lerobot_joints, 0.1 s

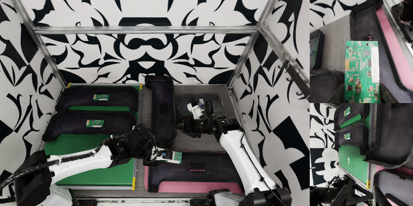R joints 8 72 62 -47 -44 29, 280 -149 238, 31 74 -60, 2 -64 -77, 37. L joints -57 90 58 -8 18 40, 182 -93 160, 10 -77 -63, -94 14 -32, 46. Camera -104 -43 911, 61 -1 -79, -1 -100 1
{"right_j1.pos": 7.7, "right_j2.pos": 71.5, "right_j3.pos": 62.2, "right_j4.pos": -46.9, "right_j5.pos": -44.1, "right_j6.pos": 29.0, "right_grip.pos": 41, "left_j1.pos": -56.9, "left_j2.pos": 89.9, "left_j3.pos": 58.1, "left_j4.pos": -7.7, "left_j5.pos": 17.8, "left_j6.pos": 40.3, "left_grip.pos": 51}

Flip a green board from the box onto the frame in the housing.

{"right_j1.pos": 4.3, "right_j2.pos": 73.4, "right_j3.pos": 64.2, "right_j4.pos": -48.8, "right_j5.pos": -34.6, "right_j6.pos": 17.9, "right_grip.pos": 40, "left_j1.pos": -59.5, "left_j2.pos": 99.1, "left_j3.pos": 67.0, "left_j4.pos": -19.4, "left_j5.pos": 14.3, "left_j6.pos": 31.5, "left_grip.pos": 44}
